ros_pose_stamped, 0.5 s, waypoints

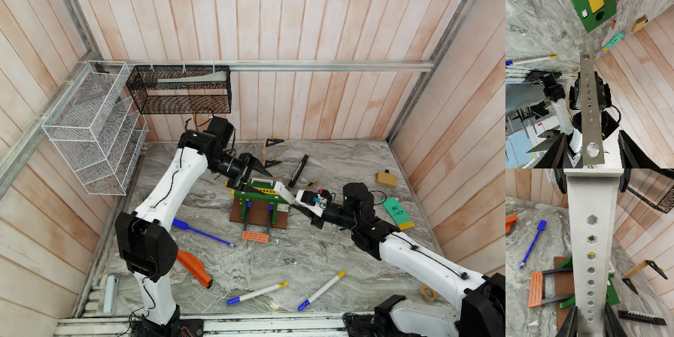R 301 -70 205, 53 78 -32, 83 -40 39, 24. L 314 27 282, -14 -84 -53, 80 -41 44, 49. Camera -123 71 887, 63 -2 -78, -2 -100 0
right_pose: {position: {x: 0.3014, y: -0.0699, z: 0.2052}, orientation: {x: -0.621, y: -0.524, z: -0.561, w: 0.158}}
right_gripper: {position: 0.0244}
left_pose: {position: {x: 0.3145, y: 0.0274, z: 0.2818}, orientation: {x: 0.796, y: 0.363, z: -0.270, w: 0.402}}
left_gripper: {position: 0.0493}

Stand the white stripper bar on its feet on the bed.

right_pose: {position: {x: 0.3059, y: -0.0420, z: 0.2423}, orientation: {x: -0.562, y: -0.524, z: -0.618, w: 0.168}}
right_gripper: {position: 0.0000}
left_pose: {position: {x: 0.3076, y: 0.0223, z: 0.2930}, orientation: {x: 0.784, y: 0.356, z: -0.292, w: 0.416}}
left_gripper: {position: 0.0494}
